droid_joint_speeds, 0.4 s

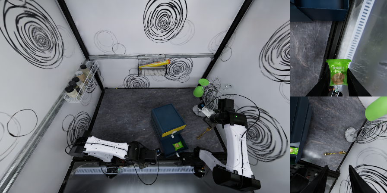R joints -16 56 73 -78 0 -54, 200 -359 268, 46 -12 -88, 52 -77 38, 50. L joints -96 70 48 -55 -3 -23, -13 67 112, 4 -25 -97, -96 -29 4, 38. Camera -129 73 893, 65 -1 -76, -1 -100 0

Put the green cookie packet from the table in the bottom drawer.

[0.00, 0.00, 0.00, 0.00, 0.00, 0.00, 0.46, 0.00, 0.00, 0.01, 0.01, -0.01, -0.01, 0.61]
